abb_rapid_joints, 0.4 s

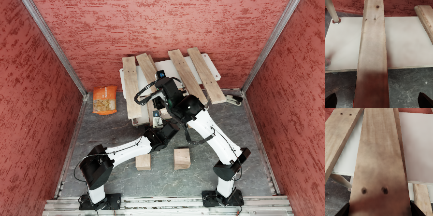R joints 43 106 128 -61 18 15, 385 -15 391, 76 28 -58, 34 -94 0, 65. L joints -55 107 76 -23 -47 -49, 359 9 162, 83 9 -55, 14 -99 5, 92. Camera -99 -18 1005, 56 0 -83, -3 -100 -2
T_ROB_R: MoveAbsJ [42.7,105.9,128.2,-60.6,18.0,14.9], vmax, fine, tool0;
T_ROB_R: g_MoveTo 65.3;
T_ROB_L: MoveAbsJ [-54.6,107.3,76.5,-23.4,-47.2,-48.5], vmax, fine, tool0;
T_ROB_L: g_MoveTo 92.4;

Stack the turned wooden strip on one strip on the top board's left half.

T_ROB_R: MoveAbsJ [41.8,106.0,127.6,-58.7,19.0,14.7], vmax, fine, tool0;
T_ROB_R: g_MoveTo 47.2;
T_ROB_L: MoveAbsJ [-52.5,110.1,77.3,-23.4,-48.0,-46.8], vmax, fine, tool0;
T_ROB_L: g_MoveTo 92.8;
